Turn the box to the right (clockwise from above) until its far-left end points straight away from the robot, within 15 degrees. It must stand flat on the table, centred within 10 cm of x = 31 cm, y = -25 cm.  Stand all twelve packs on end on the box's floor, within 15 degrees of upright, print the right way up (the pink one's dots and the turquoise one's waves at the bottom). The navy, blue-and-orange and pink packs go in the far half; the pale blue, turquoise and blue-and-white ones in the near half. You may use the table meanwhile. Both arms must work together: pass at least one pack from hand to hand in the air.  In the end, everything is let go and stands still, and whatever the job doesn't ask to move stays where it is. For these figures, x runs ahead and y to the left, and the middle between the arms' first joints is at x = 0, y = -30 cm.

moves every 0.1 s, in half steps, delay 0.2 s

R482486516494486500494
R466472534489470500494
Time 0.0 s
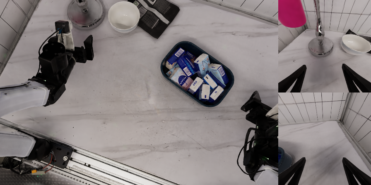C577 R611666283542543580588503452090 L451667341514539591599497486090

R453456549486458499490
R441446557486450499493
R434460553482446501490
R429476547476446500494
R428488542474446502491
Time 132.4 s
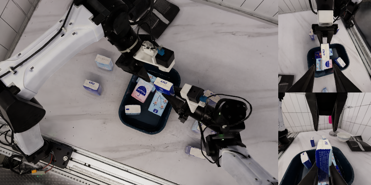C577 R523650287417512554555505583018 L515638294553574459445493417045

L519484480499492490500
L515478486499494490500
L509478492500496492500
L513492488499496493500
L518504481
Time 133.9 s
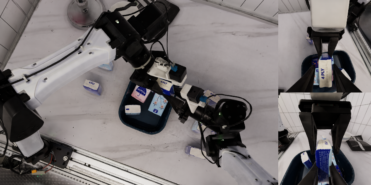C577 R523651287417512554555505583018 L524646287556572459447493415045

L496484498503498497468
L494482500503498497468
L493482498501498499483
L494482500
L494482500
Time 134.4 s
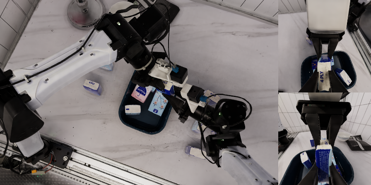C577 R523651287417513555556505583018 L524646287556572459447493416018

L494482500
L494482500503498497506
L496482501
L496484501
L496488501
R500506500 L497492500
R501508501 L499494499
R501510501 L499496499
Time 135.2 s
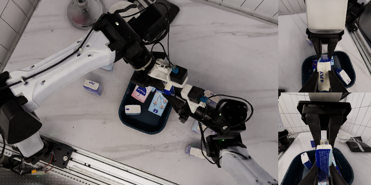C577 R523649287417511554555504583017 L524645287557572460447495416018

R501510501
R500510500
R501510501
R501510501
R501508501
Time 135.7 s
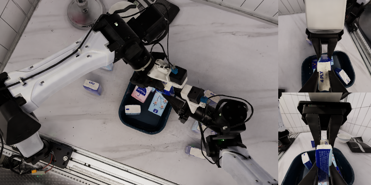C577 R523649287416511553554504584017 L523645286557572460447495415018

R501510501
R501508501 L501496501
R501508501 L501496501
R501508501 L501496501
R501506501 L501496501
R501506501 L501496501
R501506501 L501496501
R501506501 L501496501
R501506501 L503496500
R501504501499500499522
R501504501499500499522
R500500500501500499513
R497478500510498502500 L503508500
R496468498514496503500 L501520501
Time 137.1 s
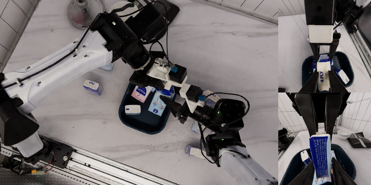C577 R524654287418517555557510582038 L523642286559570460448496415017

R496468498514496503500 L501524501
R521468481513496502500 L501524501
R545470464510496502500 L501522501
R566472450507496502500 L500522503
R556478454504494502500 L499520501
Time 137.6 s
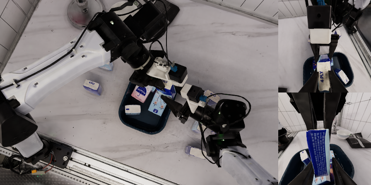C577 R527652286418514556557507582038 L524641286559570460448496415018

R540488458500492500500 L497516500
R526496463489498494500 L486516473505494512500
R523502463476504489500 L472518447509488519500
R518504470475508488500 L470512438512486519500
R522514474468512486500 L473488432518484513500
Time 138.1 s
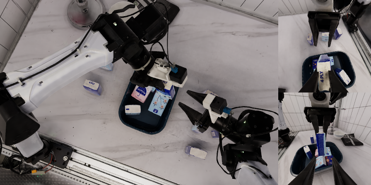C577 R537647279420515558559504581038 L522648284554574461449492414018

R528520480462516486500 L477480440522478512500
R529518481465516486500 L478488450519478512500
R533514477462520483500 L477500448518476513500
R535516476461520481500 L476508454518476513500
R529514479467518485500 L480508467515478511500
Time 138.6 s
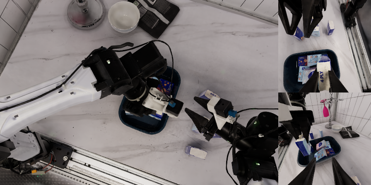C577 R542647275427531561566510574038 L516649269546584471454494411018

R531512474465518483500 L492504488511484503500
R534514469461522481500 L501504507509486498500
R529506476469516485500 L501502510506490495500
R529504476469518485500 L502496509506492495500
R528508474469516485500 L505486506506494492500
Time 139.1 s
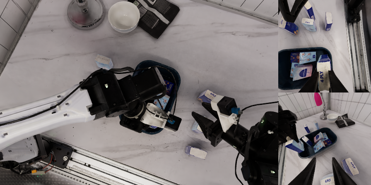C577 R548647272439549562576515563038 L513654264541588478460495408018

R528504474471516486500 L505484506506494492500
R521498478479512489500 L503484503505496493500
R518498481482510489500 L501484501505496493500
R518498481483510491500 L501484501503496494500
R518494484483510491500 L503488500
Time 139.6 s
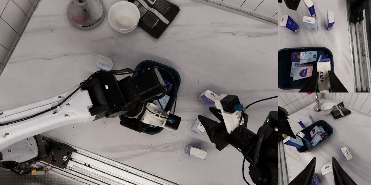C577 R552649269448562559582518554038 L513653264543588480462497408018

R518492484483510491500 L501496499
R519490482483512491500
R513492485488508492500
R508494488490506495500
R503492492494504497500
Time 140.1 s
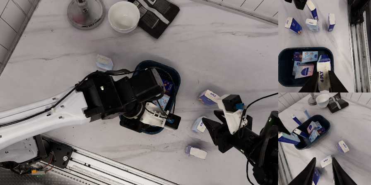C577 R555649267456570556586517548038 L513652265545588481463499407018

R500488494
R500486497
R501484499
R499486499
R499492499
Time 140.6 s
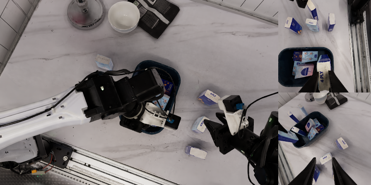C577 R556649266458572555588516546038 L513652265545588481463499407018

hold
hold
hold
hold
hold
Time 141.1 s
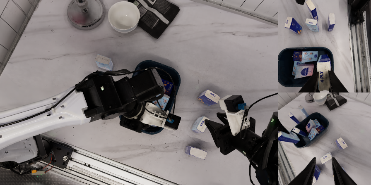C577 R556648266458572555588517545038 L513652265545588481463499407018

L501510499499502499500
L504522496497504500500
L504548496
L507564499
L507556499
L513552502
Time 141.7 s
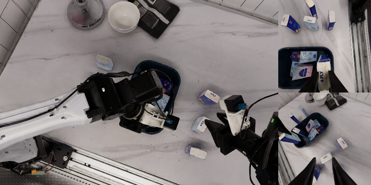C577 R556648266458572555588517545038 L512658264544588481463498407018

L517550504
L515556502
L511546500
L513538502
L511532500
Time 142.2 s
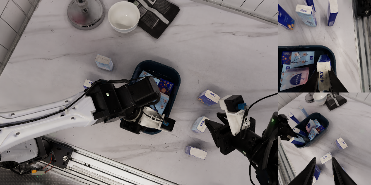C577 R556648266458572555588517545038 L512666264544588481463498407018

L508536500
L506534500
L506532500
L506530500
L504534499
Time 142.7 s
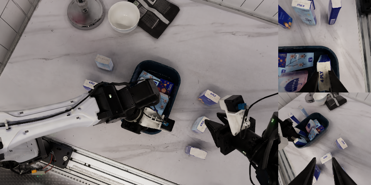C577 R556648266458572555588517545038 L513670264545587481463499407018

L504534499
L504528499
L504520499
L503516500
L501518499
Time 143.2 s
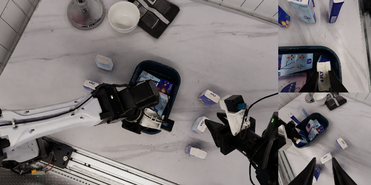C577 R556648266458572555588517545038 L513672264545587481463500407018

L501516499
L499510499
hold
hold
hold
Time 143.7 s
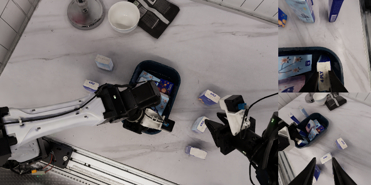C577 R556648266458572555588516545038 L514675264544587480461498408018

hold
hold
L500500500500500500515
L500500500500500500515
L499500501500500500509
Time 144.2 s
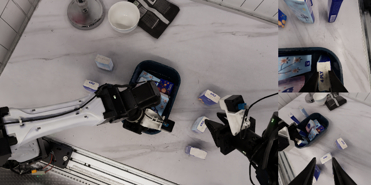C577 R556648266458572555588516545038 L514675263545587479461498408023

hold
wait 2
L500464500
L500430500
L501408501
L506394503
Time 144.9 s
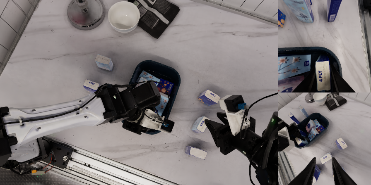C577 R556648266458572555588516545038 L513674263543588478461496408032

L490410504502494496500
L474432505500490497500
L446458515497480494505
L427472530498468489505
L437484526498470491500
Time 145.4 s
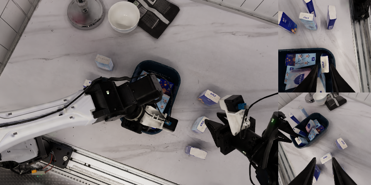C577 R556648266458572555588516545038 L512660264547586480463499407034

L445482529501468486505
L456480532502468482505
L455486531501468483500
L462480532501470483500
L475480529501474483500
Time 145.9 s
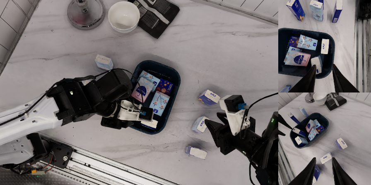C577 R556648266458572555588516545038 L497660269553584489482499402040

L475484526501478486500
L478484520502480487500
L484484518502484487500
L487484515502486490500
L498490513502490490500
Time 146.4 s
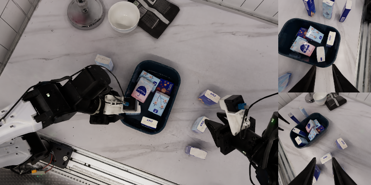C577 R556648266458572555588516545038 L491660273559581496495499400040

L508496512502492493500
L514500509502494493500
L517500509502494493500
L512500508502496496500
L510498507502496496500
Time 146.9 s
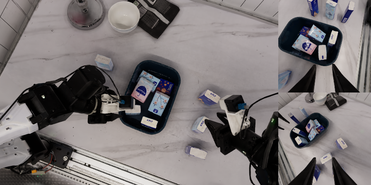C577 R556648266458572555588516545038 L490660274561579498498499400040

L507494507502496496500
L507494507
L505494506
L504494504
L504496504
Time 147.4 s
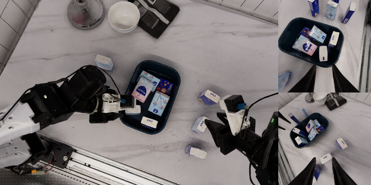C577 R556648266458572555588516545038 L491661274562578499499500400040

L503496503
hold
hold
hold
L510512502500496500500
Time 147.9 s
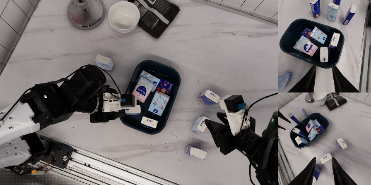C577 R556648266458572555588516545038 L492660275563578500500499400040

L520526501500492500500
L533540500500494500500
L537544504
L538538509
L529520511504496496500
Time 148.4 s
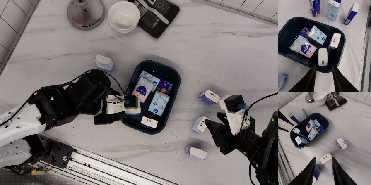C577 R556648266458572555588516545038 L495666273562579499502498400040

L525514509504496496500
L522512507
L521516505
L517518504
L514516503
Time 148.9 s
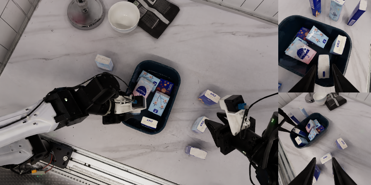C577 R556648266458572555588516545038 L499670274563577501503498400040

L514514503
L513516502
L513518502
L508514503
L507508502
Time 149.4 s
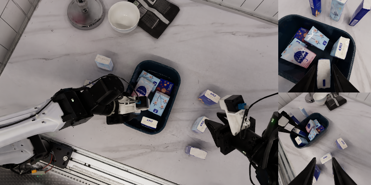C577 R556648266458572555588516545038 L501672275563577501504498400040

L504504502
L503504500
L501506501
L500506500
L500506500
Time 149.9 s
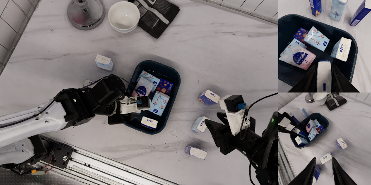C577 R556648266458572555588516545038 L502673275564577501504499400040

hold
hold
hold
hold
hold
